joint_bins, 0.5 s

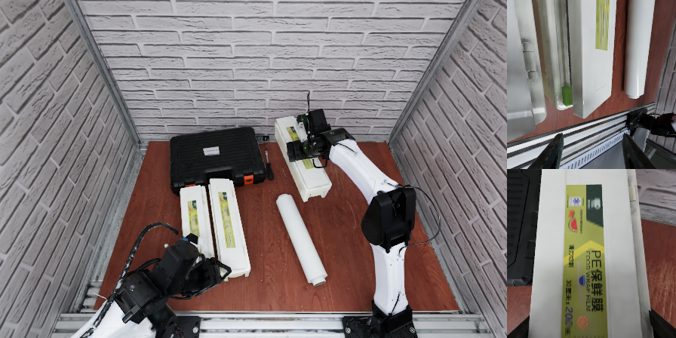R joints 21 124 119 -48 4 5, 534 -116 180, 58 15 -80, 25 -97 0, 88. L joints -41 28 29 -47 15 -65, 116 145 134, 33 -62 -71, 16 -70 69, 52. Camera -111 63 885, 62 -1 -78, 0 -100 1

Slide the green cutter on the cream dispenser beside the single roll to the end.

128 128 127 128 128 128 200 126 127 128 128 127 127 137
